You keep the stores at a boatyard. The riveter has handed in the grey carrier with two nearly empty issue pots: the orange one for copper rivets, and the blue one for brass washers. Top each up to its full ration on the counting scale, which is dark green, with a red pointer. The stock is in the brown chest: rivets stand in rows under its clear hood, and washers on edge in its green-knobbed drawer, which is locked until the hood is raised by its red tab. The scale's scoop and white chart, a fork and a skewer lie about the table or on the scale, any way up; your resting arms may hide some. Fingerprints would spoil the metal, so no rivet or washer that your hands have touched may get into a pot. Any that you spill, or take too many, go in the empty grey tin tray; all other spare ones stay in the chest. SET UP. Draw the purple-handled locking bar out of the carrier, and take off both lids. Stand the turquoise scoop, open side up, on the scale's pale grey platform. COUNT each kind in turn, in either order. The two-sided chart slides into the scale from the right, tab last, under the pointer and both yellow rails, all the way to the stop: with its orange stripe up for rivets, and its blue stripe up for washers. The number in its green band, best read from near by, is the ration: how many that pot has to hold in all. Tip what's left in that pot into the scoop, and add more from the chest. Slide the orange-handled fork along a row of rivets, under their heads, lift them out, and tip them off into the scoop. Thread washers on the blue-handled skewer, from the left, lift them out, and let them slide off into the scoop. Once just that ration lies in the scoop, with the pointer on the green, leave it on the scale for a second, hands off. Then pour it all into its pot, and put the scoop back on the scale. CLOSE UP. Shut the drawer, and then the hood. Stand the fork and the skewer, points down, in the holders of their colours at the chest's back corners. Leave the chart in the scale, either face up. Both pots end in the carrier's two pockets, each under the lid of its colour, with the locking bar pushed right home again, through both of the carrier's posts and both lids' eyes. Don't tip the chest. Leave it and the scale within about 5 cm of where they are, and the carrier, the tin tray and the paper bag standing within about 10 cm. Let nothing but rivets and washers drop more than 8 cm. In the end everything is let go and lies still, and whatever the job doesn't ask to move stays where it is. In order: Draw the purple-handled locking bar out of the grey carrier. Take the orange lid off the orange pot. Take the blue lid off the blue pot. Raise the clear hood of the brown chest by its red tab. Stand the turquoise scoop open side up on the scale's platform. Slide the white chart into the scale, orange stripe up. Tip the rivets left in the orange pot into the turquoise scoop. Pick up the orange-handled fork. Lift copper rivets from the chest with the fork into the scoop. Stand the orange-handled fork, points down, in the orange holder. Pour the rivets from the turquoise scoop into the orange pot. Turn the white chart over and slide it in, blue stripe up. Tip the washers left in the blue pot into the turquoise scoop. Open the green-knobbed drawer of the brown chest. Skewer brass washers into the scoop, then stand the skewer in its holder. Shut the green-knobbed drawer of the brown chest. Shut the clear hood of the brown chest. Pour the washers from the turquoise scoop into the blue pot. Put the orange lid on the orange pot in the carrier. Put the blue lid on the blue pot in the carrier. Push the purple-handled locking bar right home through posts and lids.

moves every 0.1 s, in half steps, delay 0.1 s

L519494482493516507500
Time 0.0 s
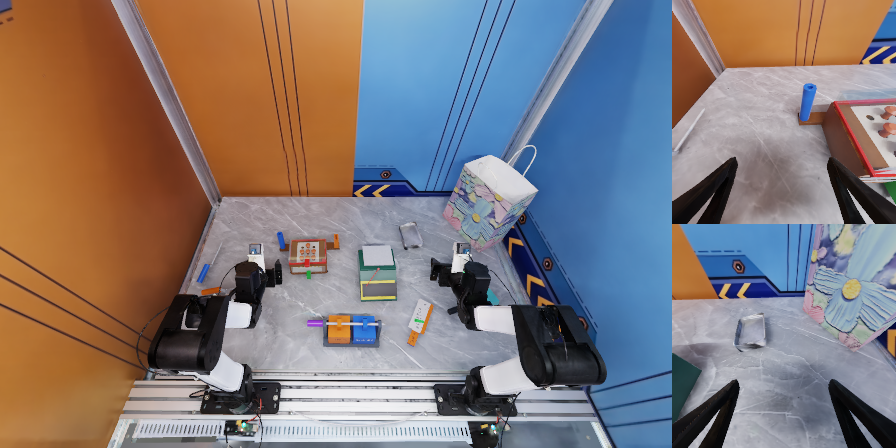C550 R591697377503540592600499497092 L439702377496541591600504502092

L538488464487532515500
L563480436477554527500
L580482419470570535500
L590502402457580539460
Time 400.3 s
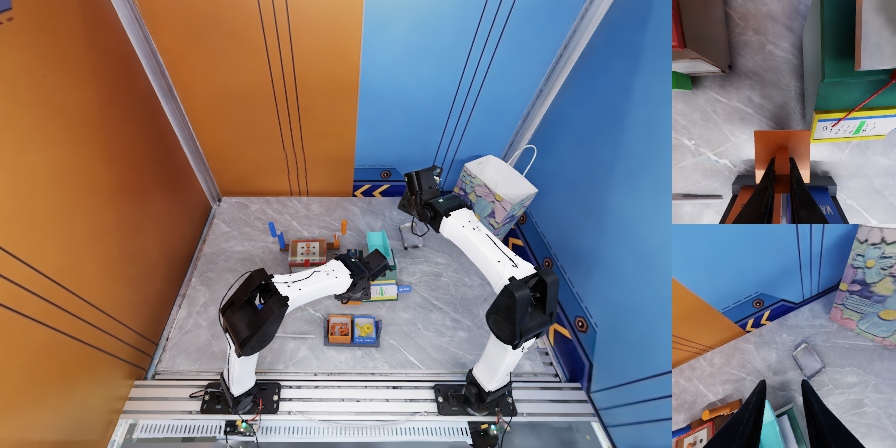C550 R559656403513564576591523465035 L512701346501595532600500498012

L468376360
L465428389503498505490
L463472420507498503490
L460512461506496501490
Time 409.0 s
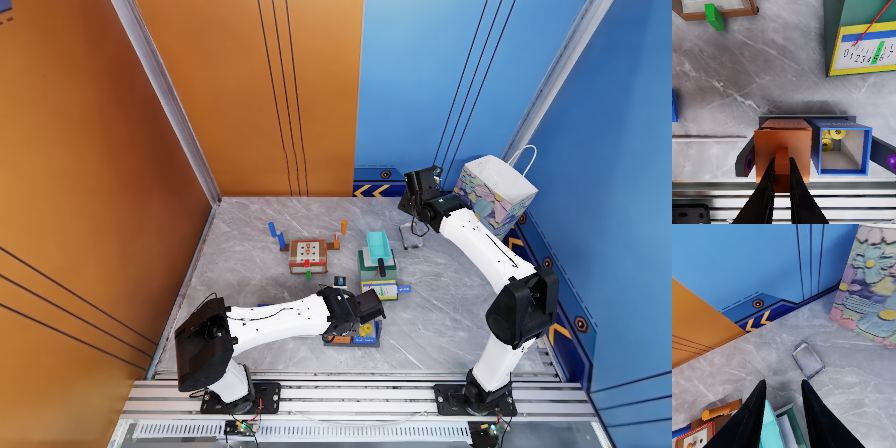C550 R559656403513564576591523465035 L502697322499594534600502497012

L506492501
L504494501
L504496501
L504498501
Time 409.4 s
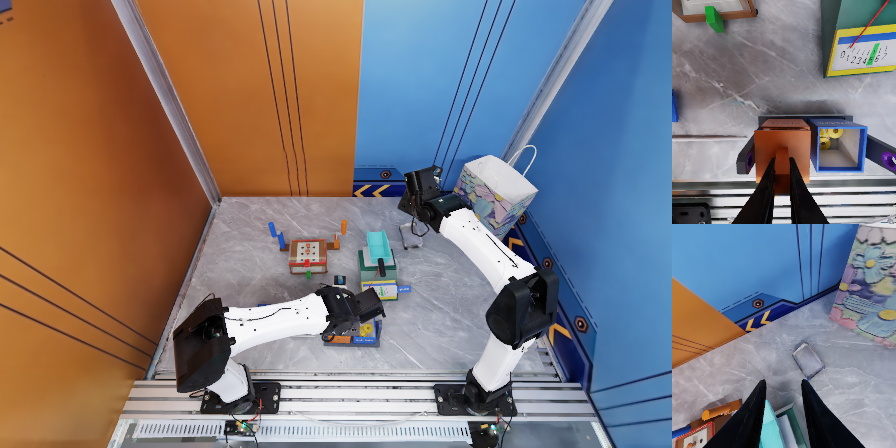C550 R559656403513564576591523465035 L502696322500594534600501497012

L504500501
L504500501
L504500501
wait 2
L502506502
L502510502
L502510502
L500510500
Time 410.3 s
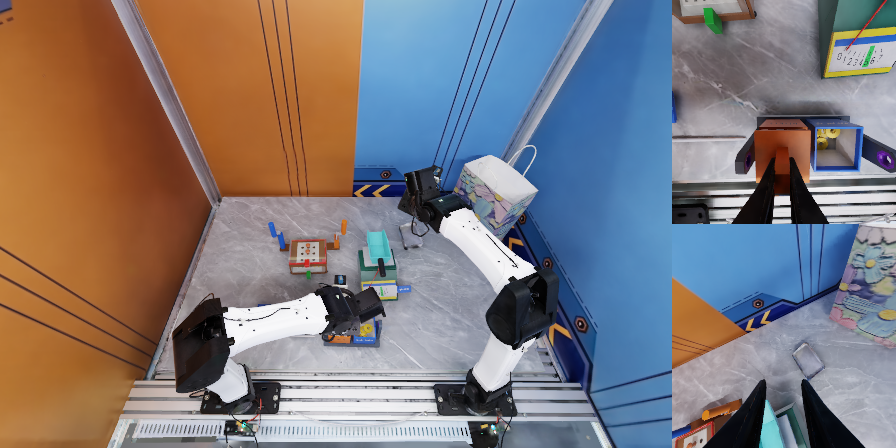C550 R559656403513564576591523465035 L502696323502594534600500497012

L496510499
L496510499
L496510499
L496512499
L496510499
L496510499
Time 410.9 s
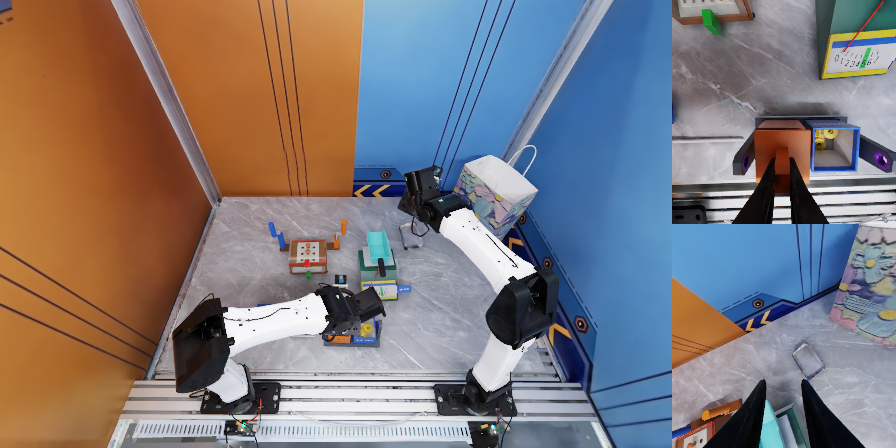C550 R559656403513564576591523465035 L503696323502594534600499497012

L493510497
L493510497
L493510497
L496508499
L498504500
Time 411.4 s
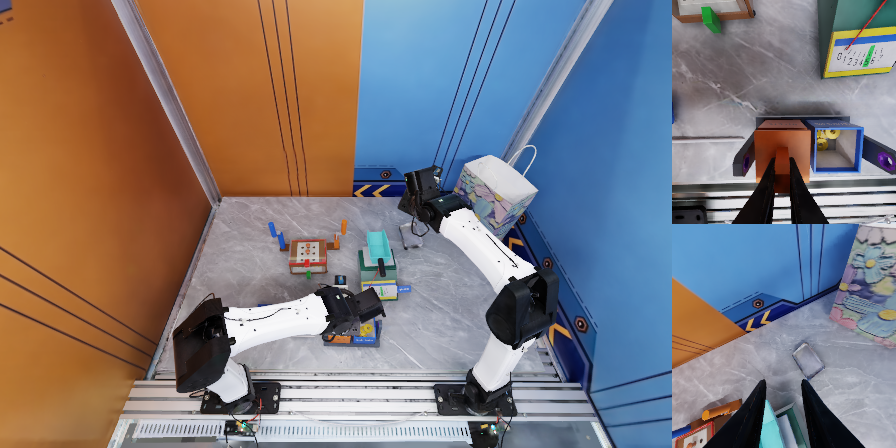C550 R559656403513564576591523465035 L502696323501594534600500497012

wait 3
L500502500
L500504500
L500508500
L500508500
L500508500
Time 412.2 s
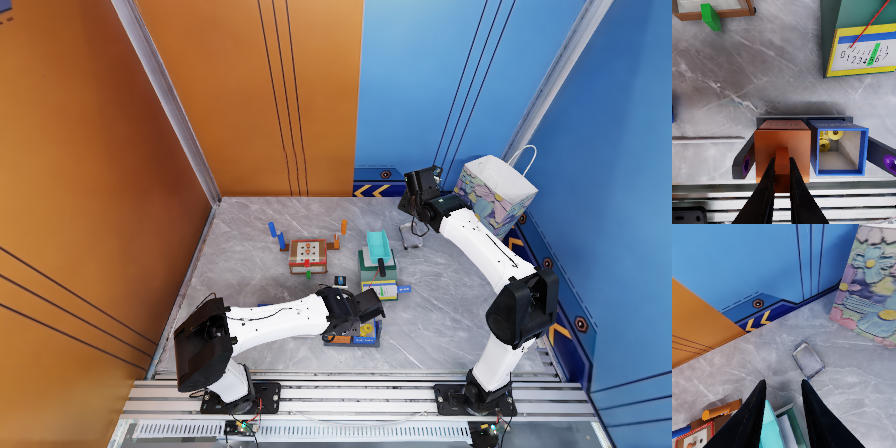C550 R559656403513564576591523465035 L502698323501594534600500497012

L502508502
L502510502502498500490
L502512502
L502510502
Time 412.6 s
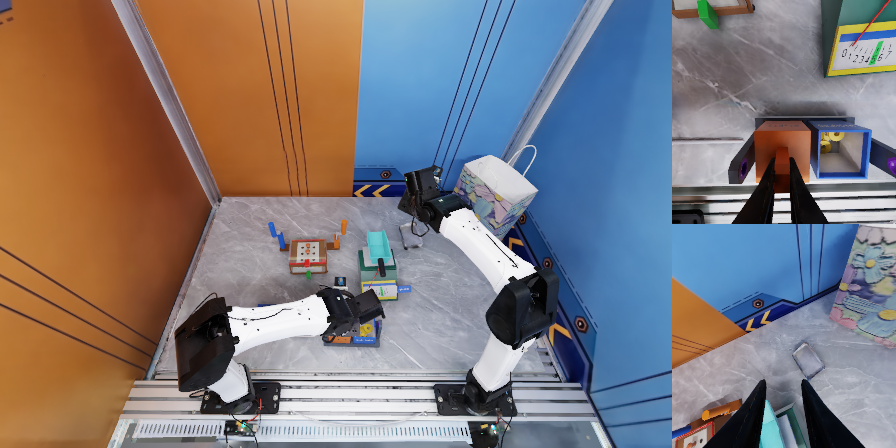C550 R559656403513564576591523465035 L502699323501594534600500497012

L500506502
L500506502
L500506502
L500506502
L500506502
L500506502
L500506502
L500506502502500500514
L500506502502500500506
L500504502
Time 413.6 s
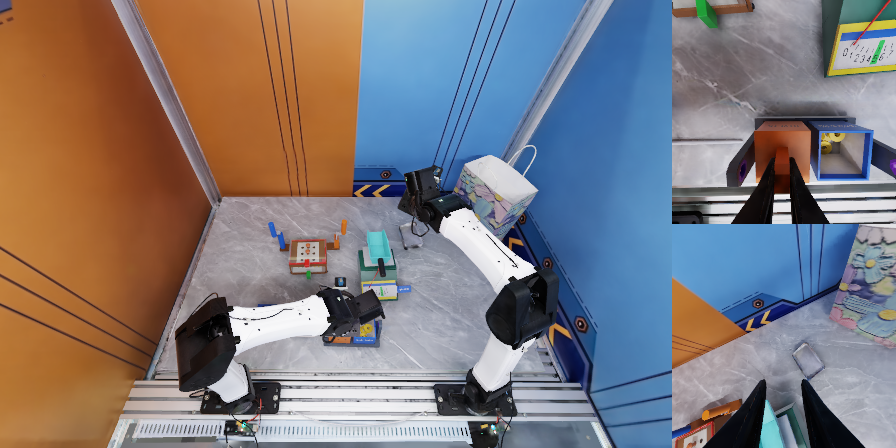C550 R559656403513564576591523465035 L502700323501594534600500497016

L502496502
L502492502
L500492502
L500492500
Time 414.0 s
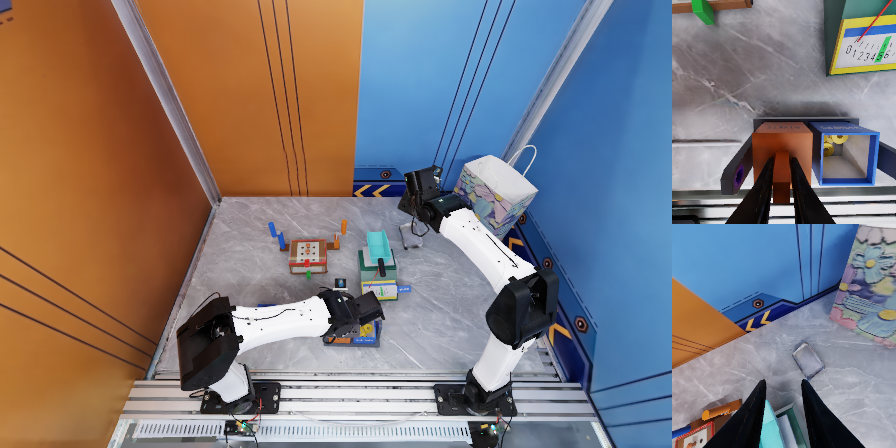C550 R559656403513564576591523465035 L502701323501594534600500497017

L500492500500500500515
L502492500500500500515
L502492502502500500509
L504492501
